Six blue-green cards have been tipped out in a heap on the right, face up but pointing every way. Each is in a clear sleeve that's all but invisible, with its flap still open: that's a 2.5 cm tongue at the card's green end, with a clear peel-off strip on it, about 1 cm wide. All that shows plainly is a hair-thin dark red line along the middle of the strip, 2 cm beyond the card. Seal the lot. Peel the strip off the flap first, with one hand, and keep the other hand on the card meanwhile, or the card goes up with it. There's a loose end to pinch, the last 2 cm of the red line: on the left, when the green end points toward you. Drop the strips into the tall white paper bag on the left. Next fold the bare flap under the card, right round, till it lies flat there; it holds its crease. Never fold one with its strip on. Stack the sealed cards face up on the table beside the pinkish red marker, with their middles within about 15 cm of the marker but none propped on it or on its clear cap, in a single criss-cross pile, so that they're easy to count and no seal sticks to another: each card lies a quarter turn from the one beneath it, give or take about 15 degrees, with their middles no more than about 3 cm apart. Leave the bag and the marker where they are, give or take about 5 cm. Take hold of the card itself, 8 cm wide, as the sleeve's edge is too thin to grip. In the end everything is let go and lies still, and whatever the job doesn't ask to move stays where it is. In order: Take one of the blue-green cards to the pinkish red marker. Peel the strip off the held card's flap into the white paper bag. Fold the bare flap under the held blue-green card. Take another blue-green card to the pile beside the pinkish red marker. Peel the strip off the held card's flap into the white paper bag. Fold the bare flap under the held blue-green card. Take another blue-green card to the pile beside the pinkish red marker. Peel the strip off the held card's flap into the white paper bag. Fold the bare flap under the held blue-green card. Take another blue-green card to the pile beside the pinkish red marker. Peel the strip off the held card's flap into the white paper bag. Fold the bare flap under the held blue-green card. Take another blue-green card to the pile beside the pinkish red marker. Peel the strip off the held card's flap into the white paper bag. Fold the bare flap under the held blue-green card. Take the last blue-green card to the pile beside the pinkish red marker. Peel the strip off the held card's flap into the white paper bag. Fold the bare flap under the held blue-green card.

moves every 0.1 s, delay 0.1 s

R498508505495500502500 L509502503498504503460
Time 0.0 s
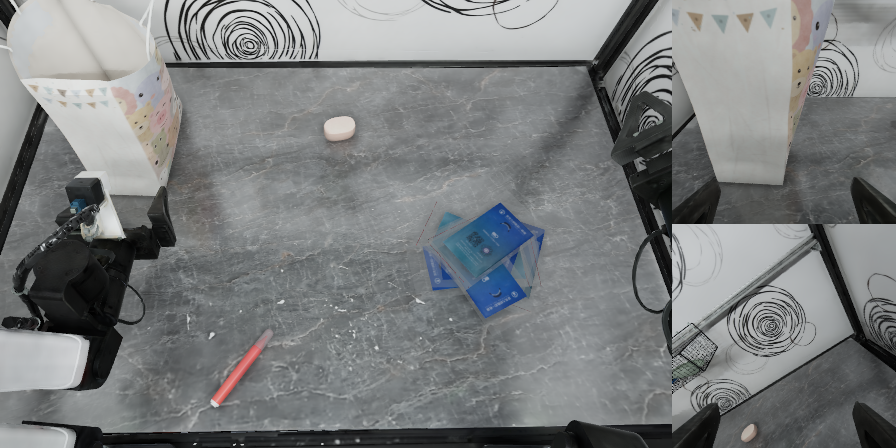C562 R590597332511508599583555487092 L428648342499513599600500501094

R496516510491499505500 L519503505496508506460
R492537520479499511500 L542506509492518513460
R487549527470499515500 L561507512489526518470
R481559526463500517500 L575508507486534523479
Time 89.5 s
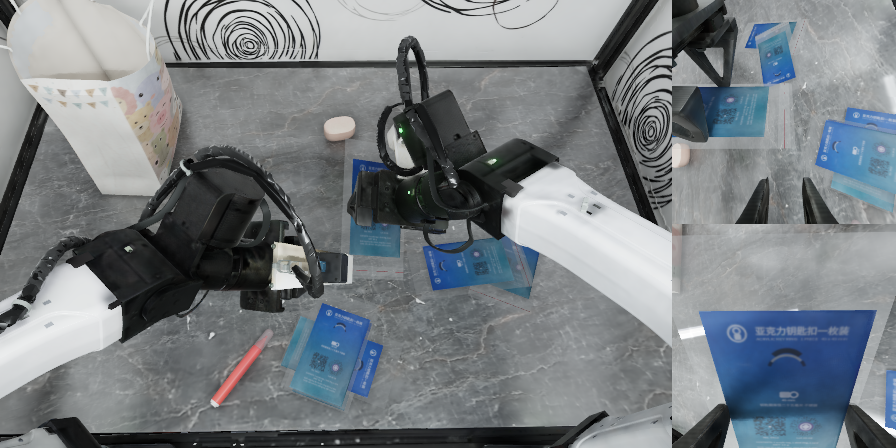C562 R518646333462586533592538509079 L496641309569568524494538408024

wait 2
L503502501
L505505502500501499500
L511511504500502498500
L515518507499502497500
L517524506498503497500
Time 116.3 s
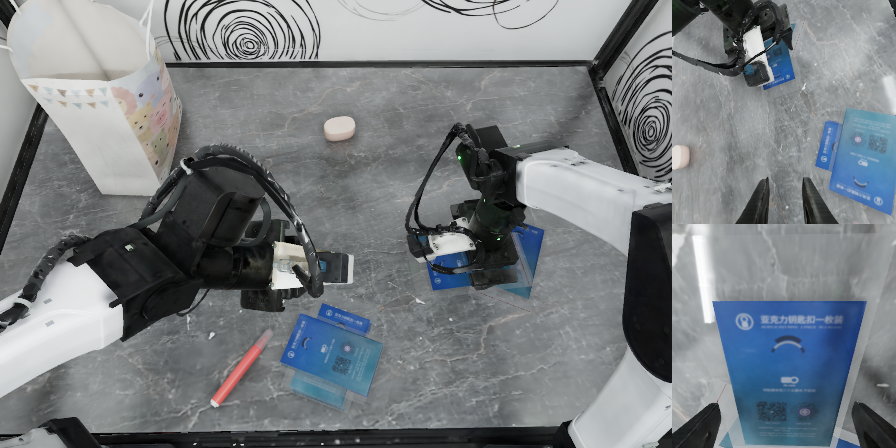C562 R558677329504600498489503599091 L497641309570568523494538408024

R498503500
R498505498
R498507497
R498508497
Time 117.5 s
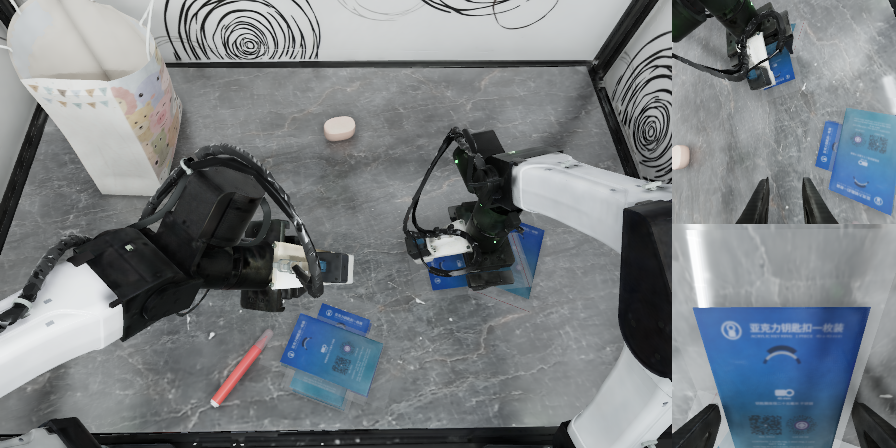C562 R558679329505600499490501599091 L497641309570568523494538408024

R499501498
R499501498
R499500498
R499500498
R499500498
hold
R499500498
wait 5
R499500499499500500474
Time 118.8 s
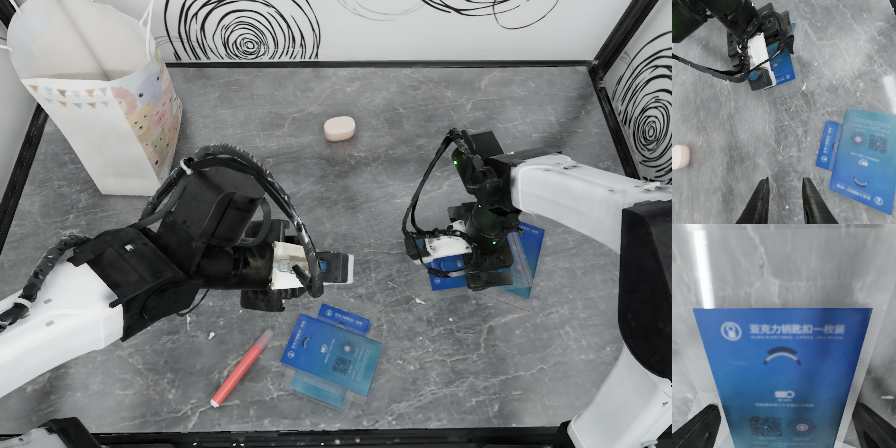C562 R558679329505600499490501599091 L497641309570568523494538408024

R499500499499500500474
R499499503501500501485
R499498505502500501487
R499498505502500501487
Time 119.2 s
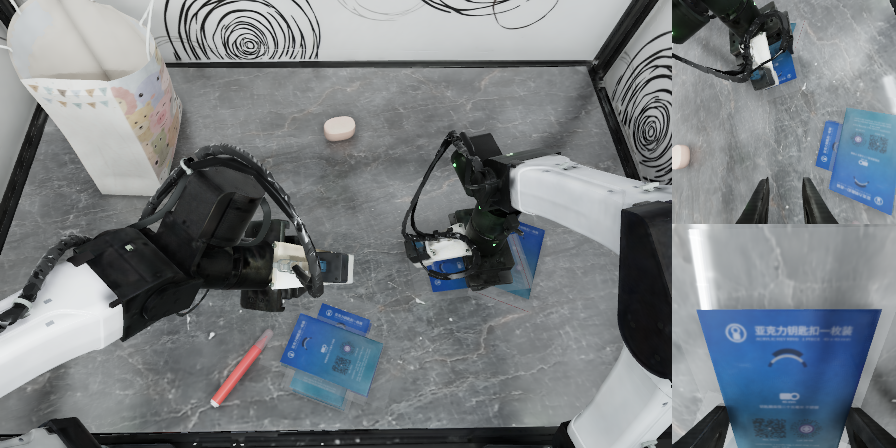C562 R558680328506600497490503599079 L497641309570568523494538408024

R499498505502500501487
R499493505
R499489505
R498479505502502501490
R497469506503504501490
R487461510507515504490
R479456516511525507490
R466457520514541513490
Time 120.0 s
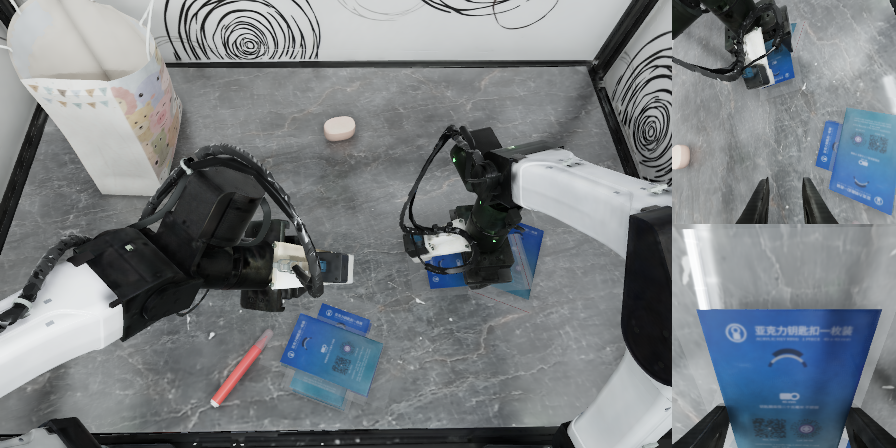C562 R555673328503600498500502600079 L497641309570568523494538408024

R457459522515553517490
R451459522514561522490
R446457525513566527490
R444452525510568532490
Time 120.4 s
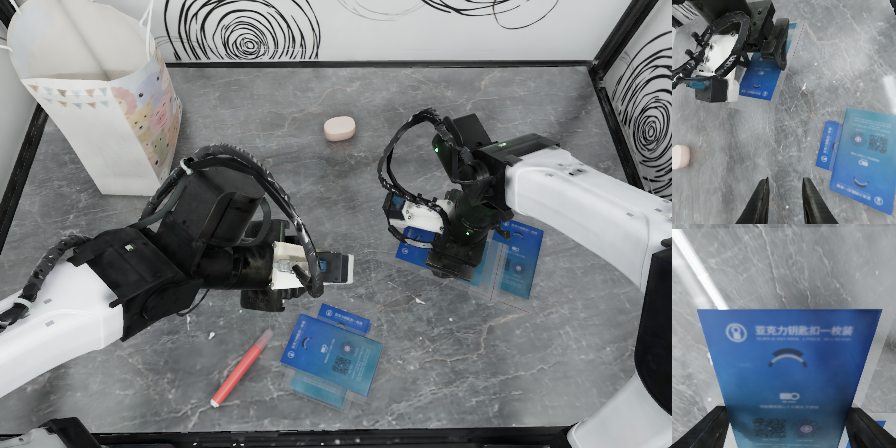C562 R542665329491599509549497587079 L497641309570568523494538408024

R443449524507569536490
R444448520503565538490
R446447518500561539490
R457453516499549534490
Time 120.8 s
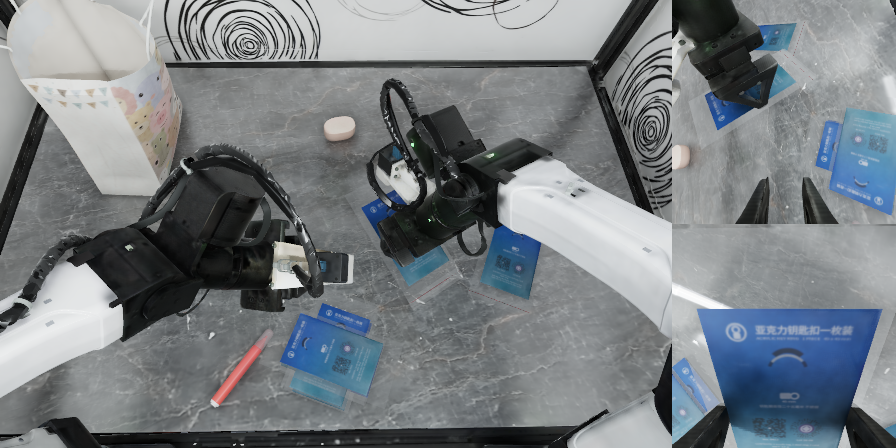C562 R526656329472594521589517542079 L497641309570568523494538408024

R467460516500539528490
R481469516502526519490
R489475516505516512490
R495479516507509508490
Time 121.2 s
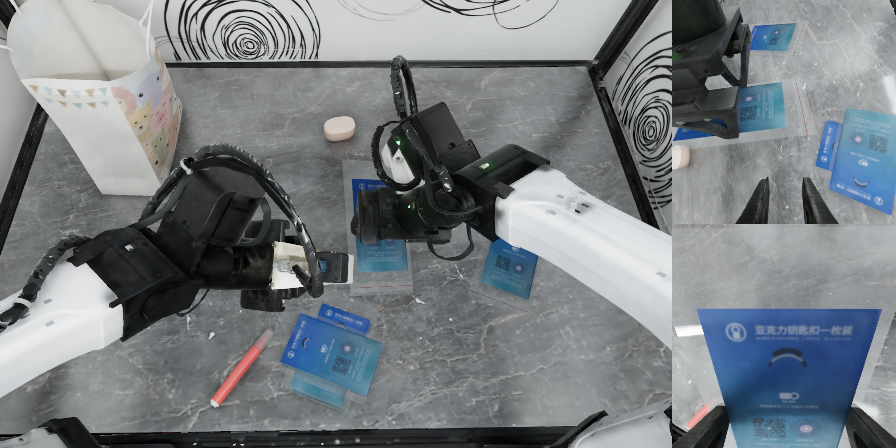C562 R519651329463589525593535512079 L497641309570568523494538408024

R496480516509505506490
R497479515509503505490
R497478516510502504490
R497480514509501503490
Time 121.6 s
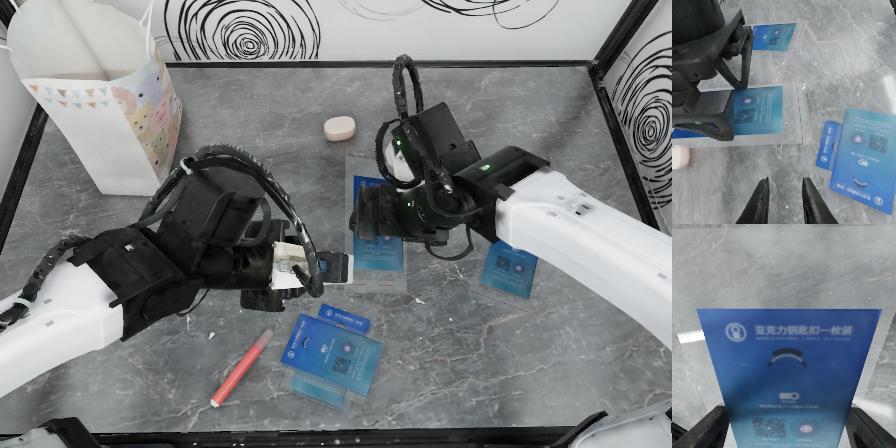C562 R518650330461588528592538509079 L497641309570568523494538408024

R498486512507501502490
R499491510505501501490
R500494507503501500490
R501495505
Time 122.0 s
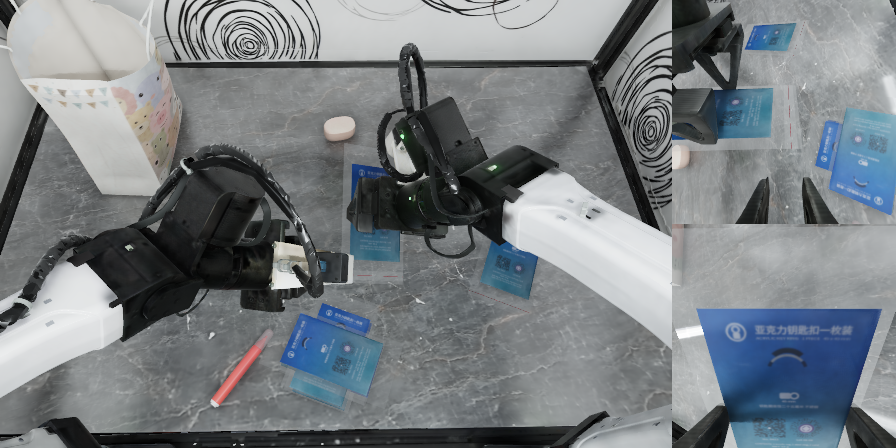C562 R518647332459586532591539511079 L497641309570568523494538408024

R501497503
hold
hold
hold
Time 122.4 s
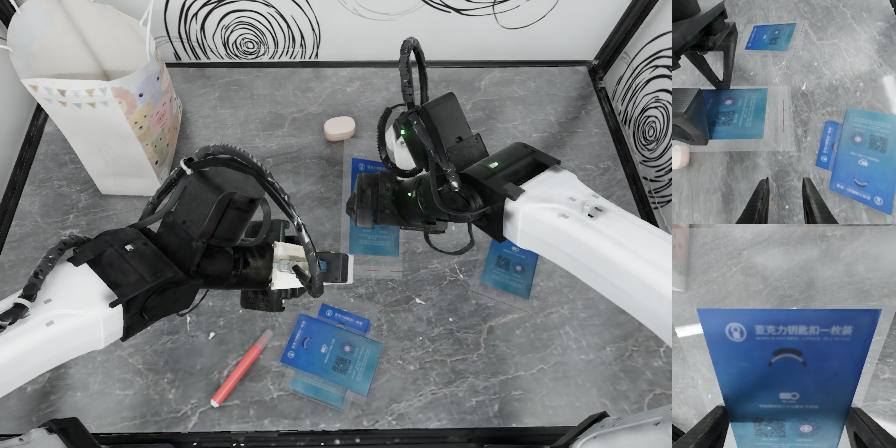C562 R518646333460585533591539511079 L497641309570568523494538408024

hold
R500502499
R500502499
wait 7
L502502501
L504505502
L509511505501501498500
L514518508
L518521509501501497500
L520518509501501497500
L519511508502501496500
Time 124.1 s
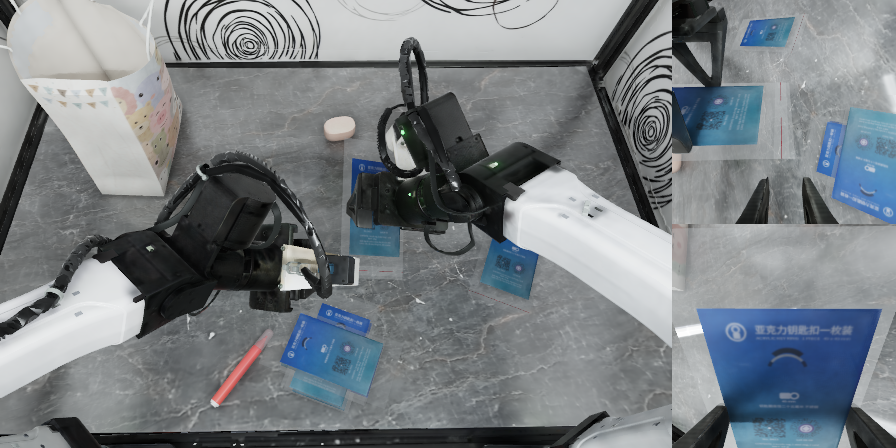C562 R518646333460585533591539511079 L500647310570568522493537407024

L518507508502500496500
L514505506501500497500
L511505505
L508503504
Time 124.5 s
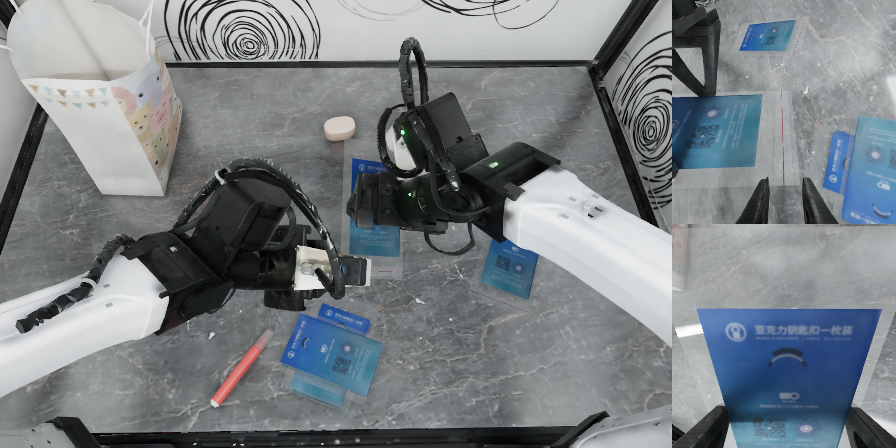C562 R518646333460585533591539511079 L503650312571567522492538408024

L507501503
L506500502
L506500502
L505501503
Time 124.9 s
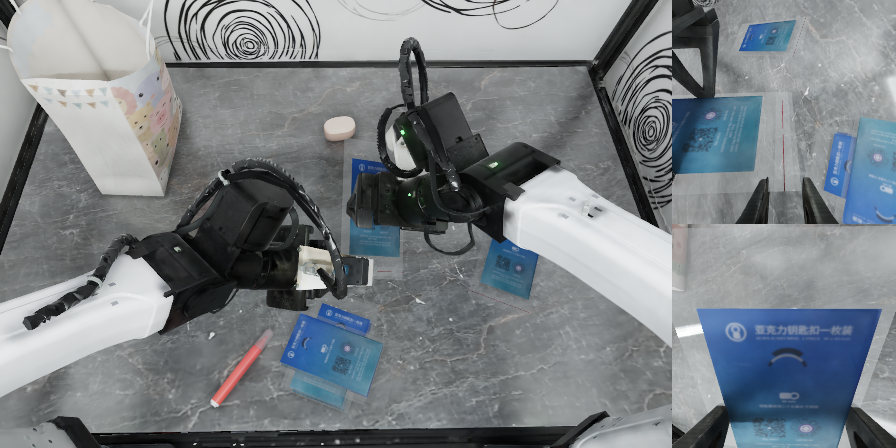C562 R518646333460585533592539511079 L503650312571567522492539408024

L505501503
L504501502500499499476
L503499502500499499476
L502498501501500499491
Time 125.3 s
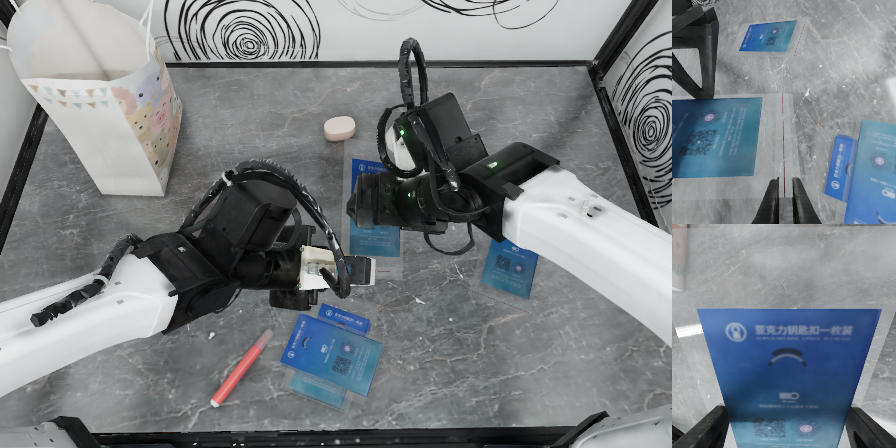C562 R518646333460586533592538511079 L504650312572566522493538408009

L501498502501500499492
L501499501501500499492
hold
L502498500
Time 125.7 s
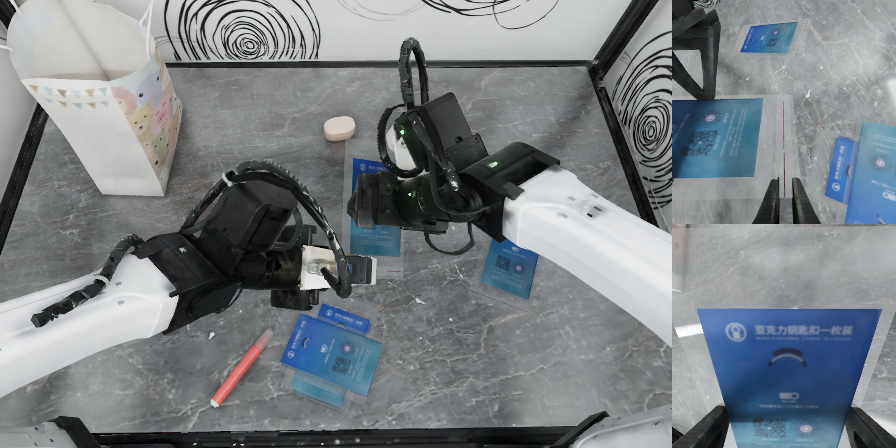C562 R518646333460586534592538511079 L505650312572566522493538408009

L502496500
L504493498
L507489496
L509484494500500498492
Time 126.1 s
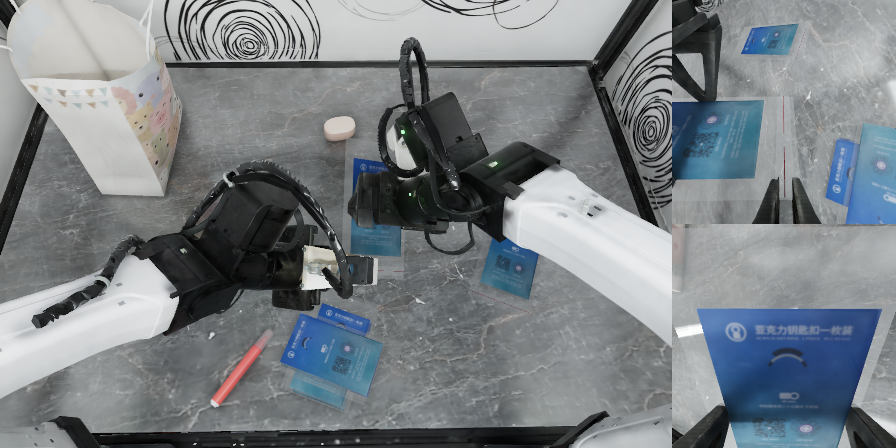C562 R518646333461586533592538510079 L506649312572565523494539408010

L509480492500501497492
L507473489499503491492
L506465485499506486492
L507454479499510477492
